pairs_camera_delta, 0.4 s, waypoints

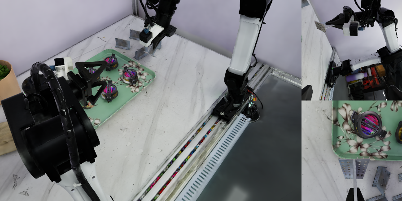R 13 -207 857, -26 69 68, -83 -52 21, 2. L -139 -73 653, 72 -54 44, 17 -46 -87, 91. Camera 648, 1 -66 -75

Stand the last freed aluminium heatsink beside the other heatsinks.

R: position x=+58 y=-50 z=+103 rotation rx=+21.1 ry=+17.9 rz=-13.2 grip=-2 | L: grip=+1
